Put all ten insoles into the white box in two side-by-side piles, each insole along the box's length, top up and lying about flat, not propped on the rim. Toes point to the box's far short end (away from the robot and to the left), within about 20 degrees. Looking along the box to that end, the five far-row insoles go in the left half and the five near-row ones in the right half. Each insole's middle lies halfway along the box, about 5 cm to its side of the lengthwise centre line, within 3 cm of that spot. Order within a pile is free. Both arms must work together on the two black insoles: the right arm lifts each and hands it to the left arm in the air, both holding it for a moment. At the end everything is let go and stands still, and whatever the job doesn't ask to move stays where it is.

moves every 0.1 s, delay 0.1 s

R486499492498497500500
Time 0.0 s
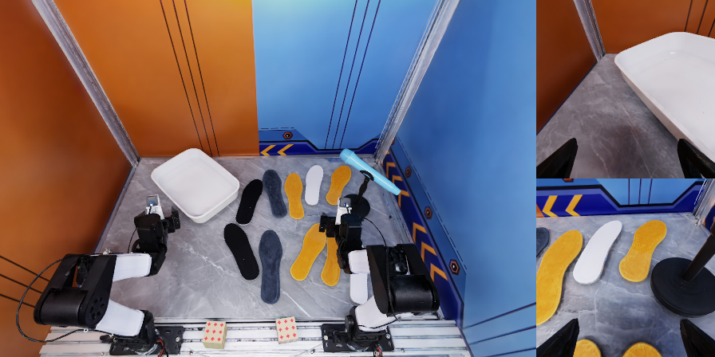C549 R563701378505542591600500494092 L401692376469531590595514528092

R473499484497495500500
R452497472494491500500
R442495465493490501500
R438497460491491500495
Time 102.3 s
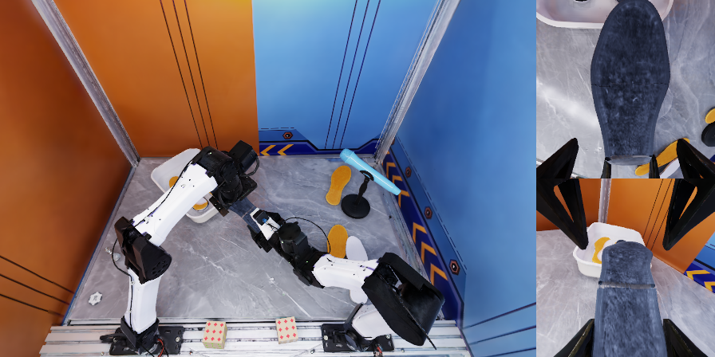C549 R491677358438521575572476566060 L476665368506596528571476566090

hold
hold
hold
hold
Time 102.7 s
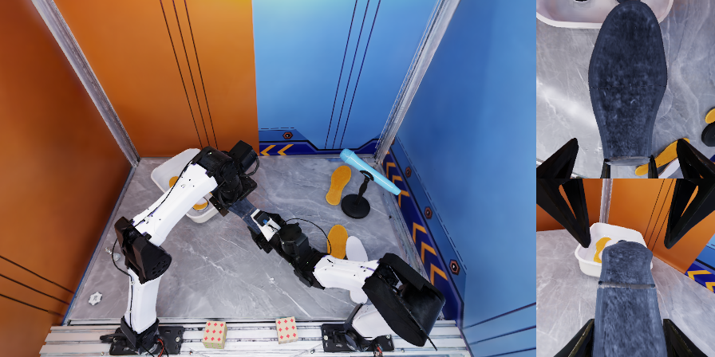C549 R491677358437521575571476566060 L476665368506596528571476566090

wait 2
L503510500499500501500
L506520500498500502500
L507526501498500503500
L508527503
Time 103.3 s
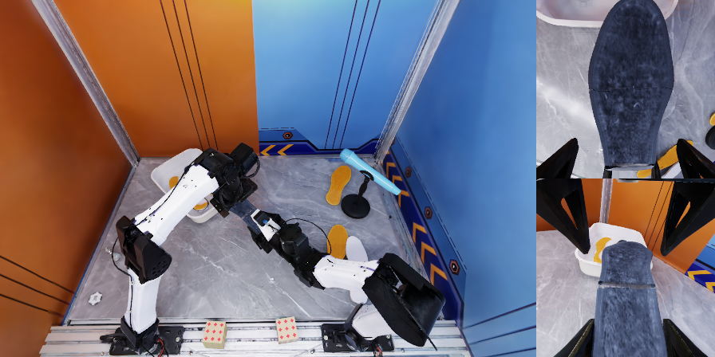C549 R491677357437521575571476566060 L477669367504596526572479566090

L509525505
L507523506
L506513507
L504506506
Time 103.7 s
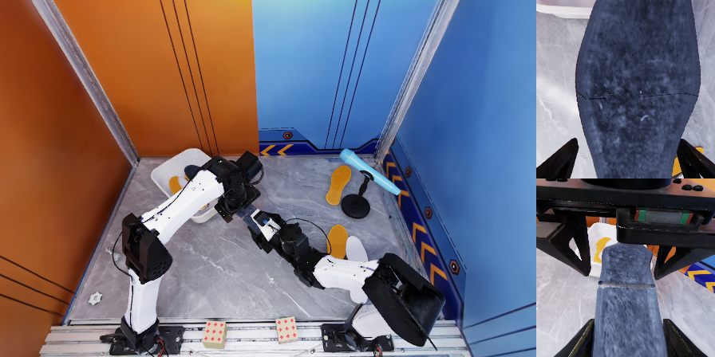C549 R491677357437521575571476566060 L478676368503597525572480566090

L503501504
L502502503
L501502502
L500502501
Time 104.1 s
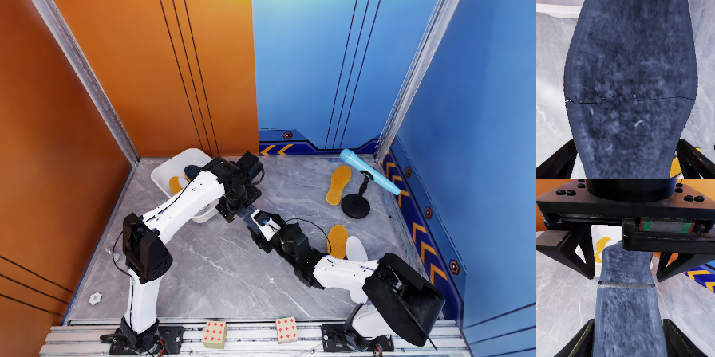C549 R491677357437521575571476566060 L479676369504596526572479566090

L500502501
L500502501
hold
hold
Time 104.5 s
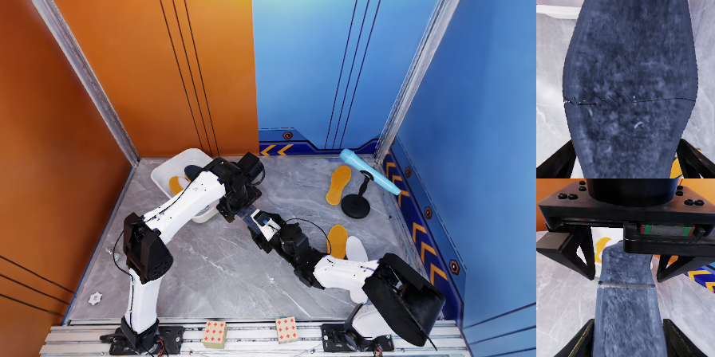C549 R491677357437521575571476566060 L479677369503596526572479566090

hold
hold
L500499500500501500460
L500499500499501500460
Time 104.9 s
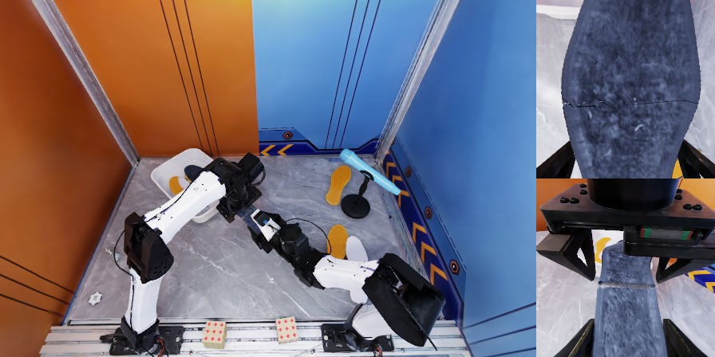C549 R491677357437521575571476566060 L479677369503596526572480566074

L500499500500501500472
L500499499499501500480
L500499499499501500480
L500499499500501500480
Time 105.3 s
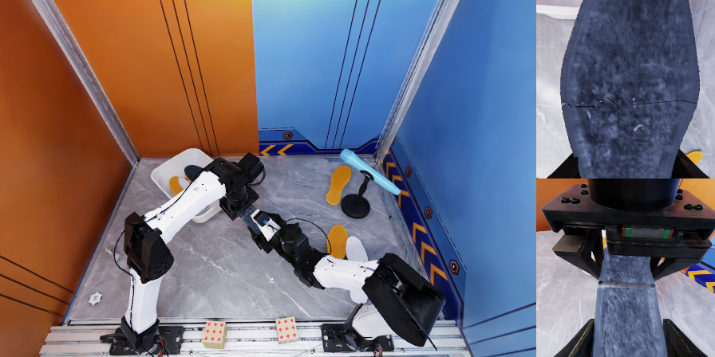C549 R491677357437521575571477566060 L479677369503596526572480566066

R500501500500500500528
R500501500500500500528
R500501500500500500521
hold
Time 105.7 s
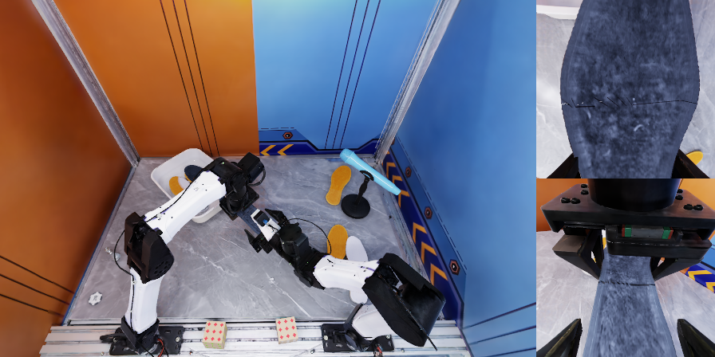C549 R491677357437521575571477566086 L479677369503596526572480566066

hold
hold
R508492489
R517484477499502500500
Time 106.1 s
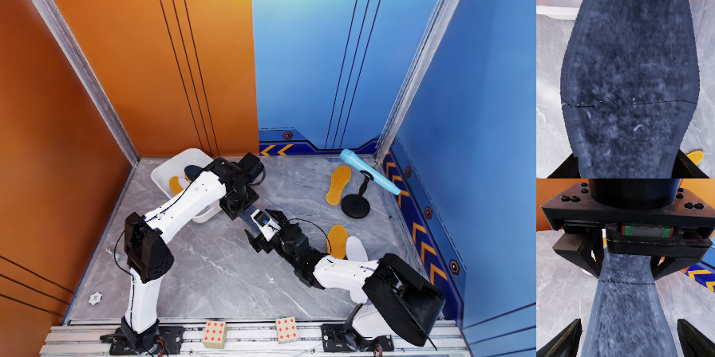C549 R491677357437521575571477566086 L479677369503596526572480566066

R530491470495511499500 L490499511
R538506472490520497500 L479499522
R546532479483529495500 L461502535499499501490
R552548485479534492500 L447504546500498502490
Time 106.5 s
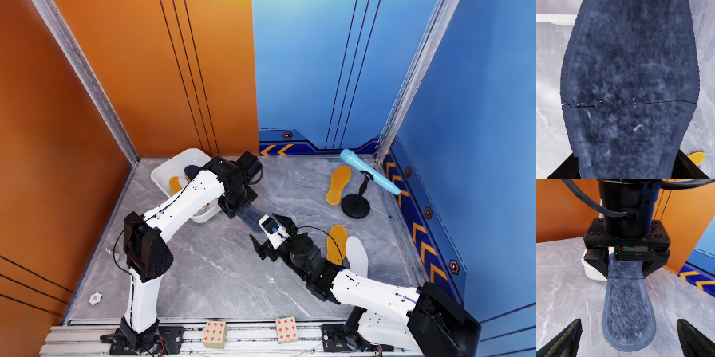C549 R498670346443520580577480560086 L474677373503596526572480566066

R557550488478537493500 L438510548499498504490
R559545487479539495500 L437513545499499505490
R561542486480540497500 L439515544499500506490
R561538484482540498500 L440516544500501506490
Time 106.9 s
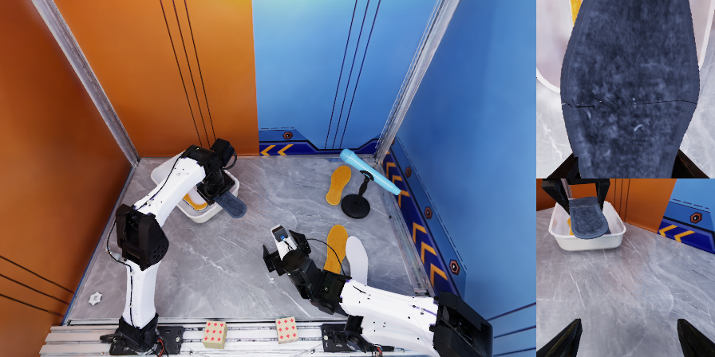C549 R511683340470540586591487538086 L452681387496597524569485571066

R561531483484540501500 L439519544501501506490
R559526482485539503500 L437521544501501507490
R561527480486539504495 L437521545501500507490
R563528477486538504495 L438519547502500508490
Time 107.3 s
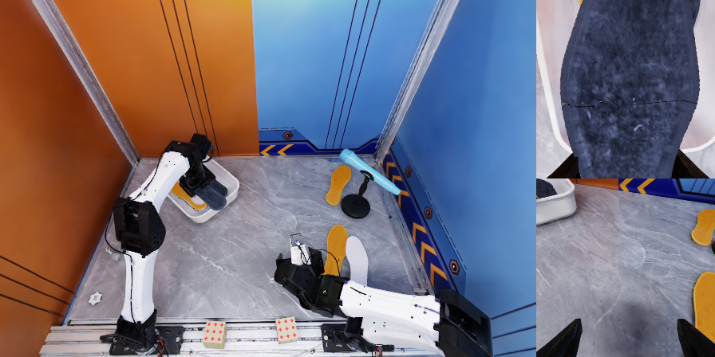C549 R525693335497556583600494507085 L433688400491597522569490572066

R566529474487537504500 L449516538502500507490
R568529471488536505500 L458513527501501506490
R563527473489531504500 L475507513500501505490
R558525474490526503500 L487502507500501503490
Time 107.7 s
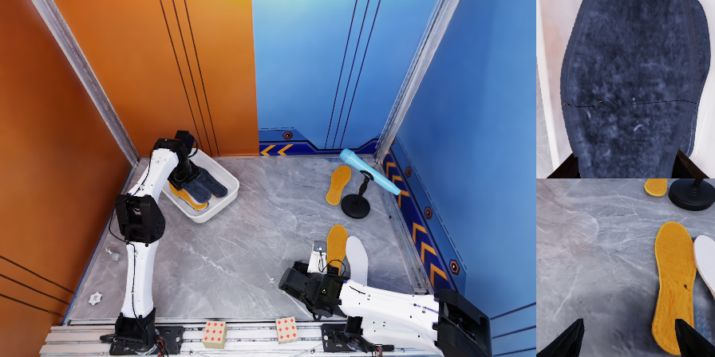C549 R541702329517566573597501476082 L419693410487596523569492572066

R539516481493517500500 L494500503
R525509487495510498500 L495500503
R516504492497505496500 L495502503
R513503494497504495500 L495503502
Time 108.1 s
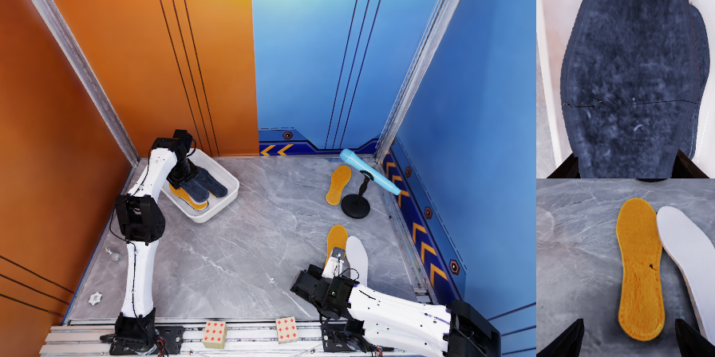C549 R548705326522570568593506464082 L419692410487596524570492571066

R513502495497503494500 L495503502
R513502495498503494500 L496502501
R510501496498502495500 L496501501
R508500497499501496500 L497500501
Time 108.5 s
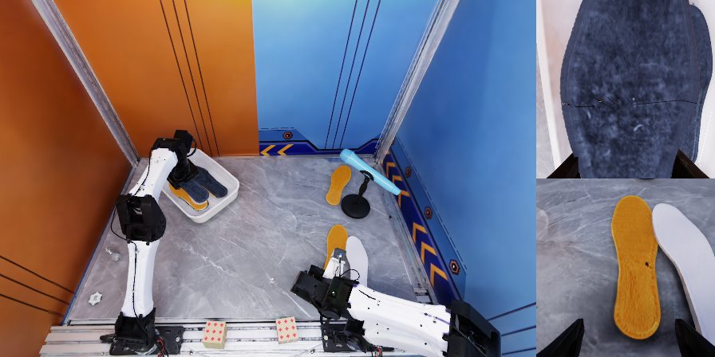C549 R549705325524571566593503462082 L418693410485596523569493572066

R505500499 L498499501
R502499500
R501499501
R500498502
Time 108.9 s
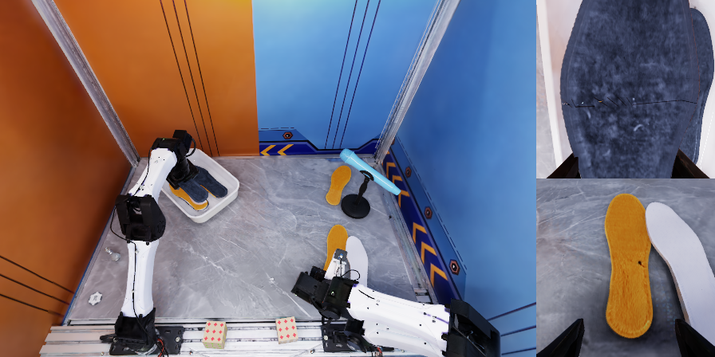C549 R551706324526571565592501462082 L417693411485596523569493572066

R500498502
R500498502
R500499502
hold
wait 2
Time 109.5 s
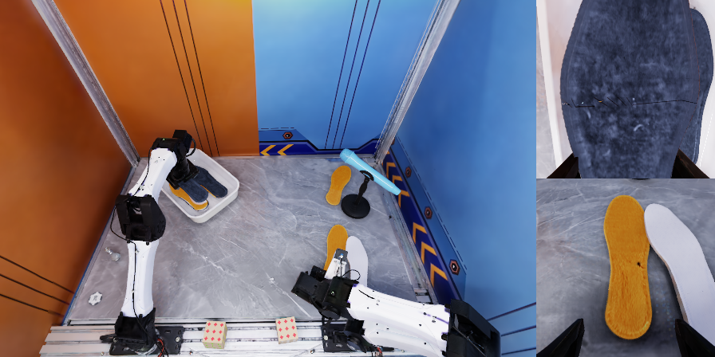C549 R551706324527571566592501461082 L417693411485596523569493572066

hold
R502509508 L499510501499500501490
R505518516500501500500 L498520502498500502490
R504524518 L497530503497500503490
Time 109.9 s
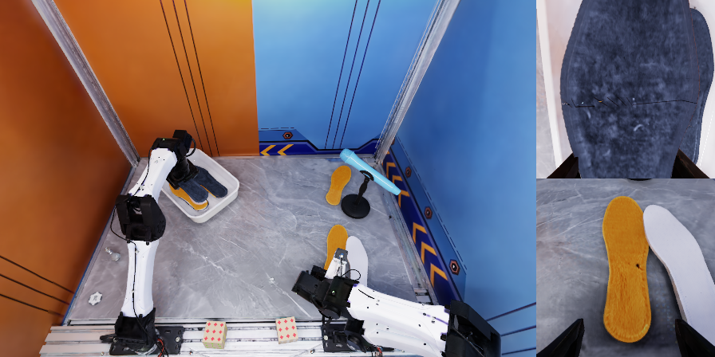C549 R554708326530570565591499459082 L417693411485596523569493572066

R497524518500497502500 L496538502496500504490
R489519514501495504500 L497539502496500504490
R486514511501495505500 L497536502497501504490
R485511508501496506500 L499529503
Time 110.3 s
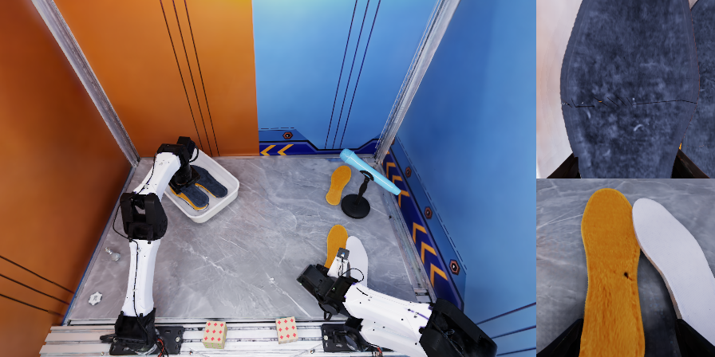C549 R556714329533569565591496458082 L416704411482597519569499572066

R487511504500497505500 L499525502
R489509502499497505500 L501517502
R491507500498498504500 L501511502
R494507498497498504500 L501505502
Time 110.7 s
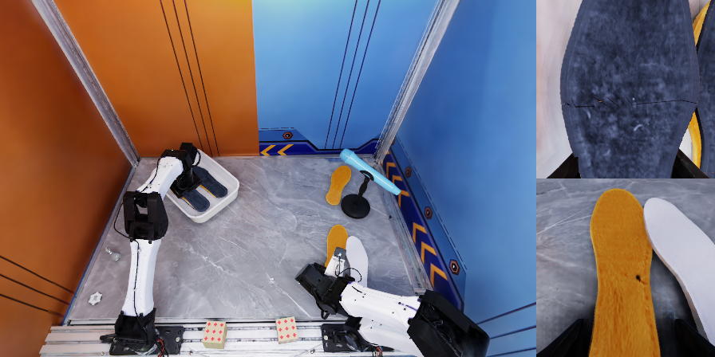C549 R554716331531568567591498459082 L415709411481596518569500572066

R494507497497498503500 L501504500
R495507496497498503500 L501505499
R495507496496498503500 L501505498
R496506496496498503500 L501504498
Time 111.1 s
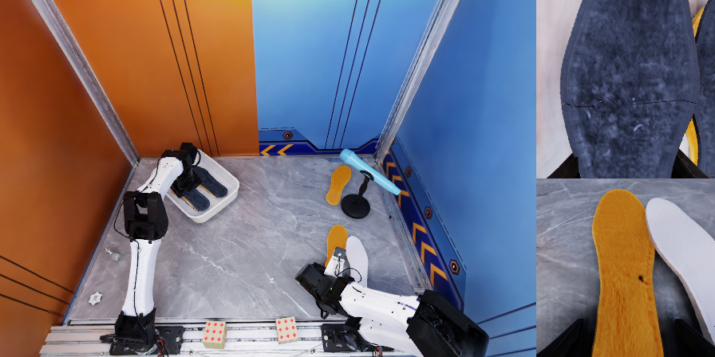C549 R554716331530568567591499459082 L415710412481596519569500572066

R497506496496498502500 L501502498
R497506496497498501500
R498505496497498501500
R498505496497499501500
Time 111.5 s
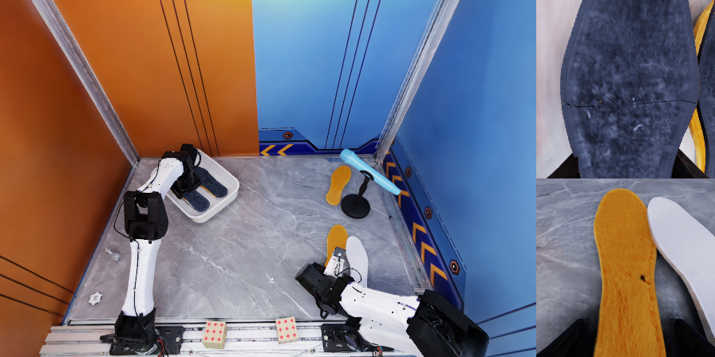C549 R554716331530568567591500459082 L415711411480596518569501572066

R499504496497499501500
R499505496497499500500 L501498500
R499504496497499501500
R499504496497499500500 L500498500
R499504496497499501500
R499504496497499500500
R498504497 L500498500
R498503497
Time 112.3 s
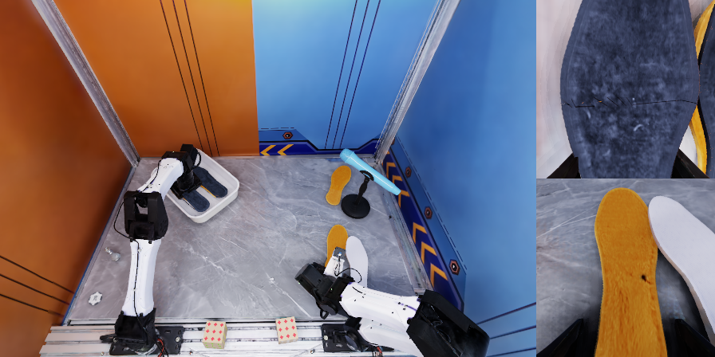C549 R553716331529568567591501459082 L415711411480596518569501572066

R498503497
R498503497 L500498500
R498503498 L500498501
R499503498 L500498501
R499503498 L500498501
R499503498 L501498501
R499503498 L501498501
R499503498 L500498501
R499503498498499501460 L500498501501499500514
R499503497498499501460 L500498501501500500510
R499503497498500501474 L500498501501500500508
R501503497498500501480 L500498501
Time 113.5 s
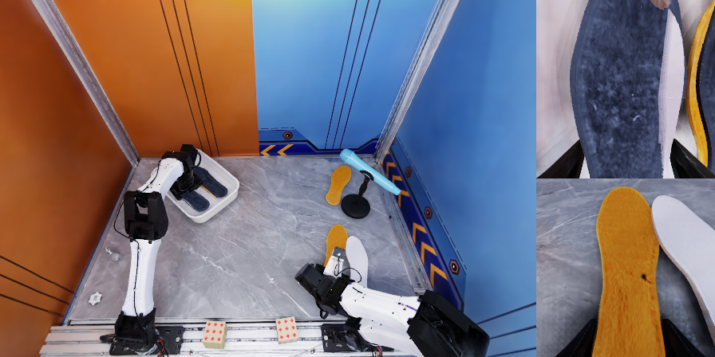C549 R553716332528568567592501460058 L415711411480596518569501572076

R501503497498500501480 L500498500
R501503497498500501480
R501492497504500497490 L503485497
R501481497510500495490 L506472494501500499500
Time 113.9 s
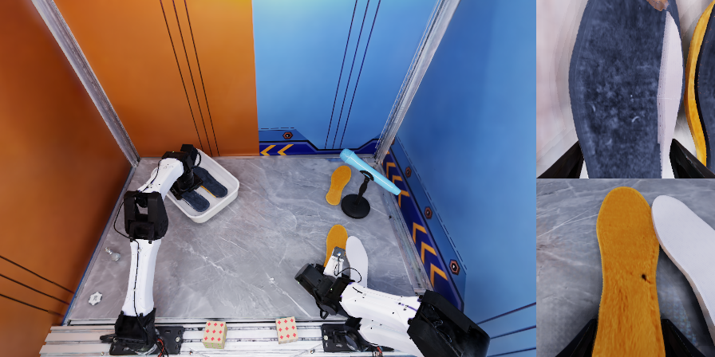C549 R553716331528568567592501461058 L415711412480596519569501572076

R501465499517500491490 L512453489502500499500
R504450505524502489490 L518437486504500498500
R491432520529497488490 L530433480505500496500
R476419532533490490490 L539438472504500495500
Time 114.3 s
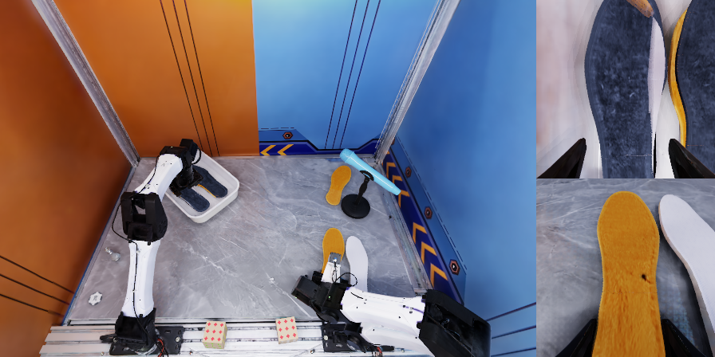C549 R550712327526564573595495471058 L420697409481596523571497571076

R460414540531482492490 L549452464501500493506
R451415542528477492490 L556464459499500491506
R444418543526474492490 L559475456497500489507
R440420544524472493490 L559479455496500488500
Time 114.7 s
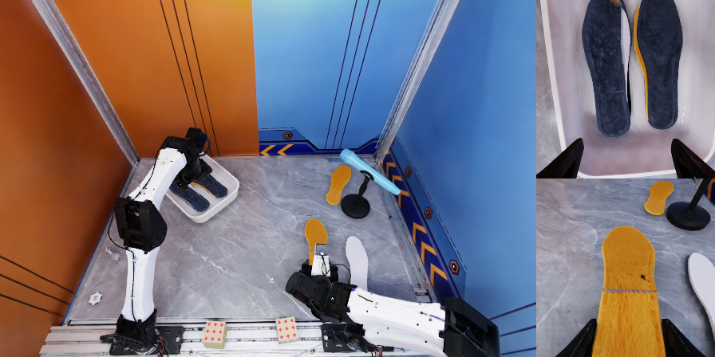C549 R538699334509552585600494493058 L434681401486595529572490568082

R437428543522471495490 L559477457496500488509
R433431543520470498490 L559475457497500488507
R430438542519469500490 L559475456497499488500
R429443542518468502490 L559472455498499488500
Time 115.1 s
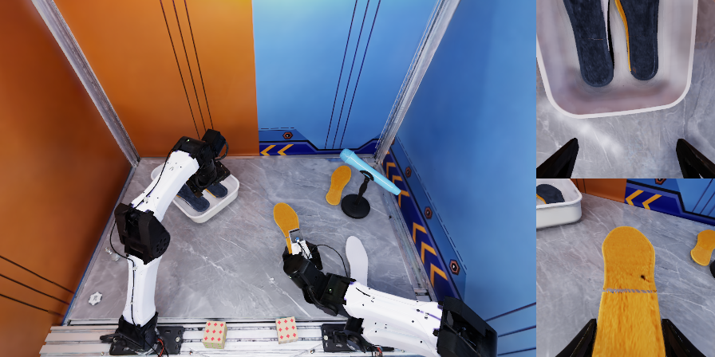C549 R520689343483546587595484527058 L453674389495596529574484566090

R429446540518468504490 L556475454499498490500
R429447540518468506490 L552479452499498491500
R439448536518473507490 L541487458498497493500
R450449532517479508490 L530494465497496496500
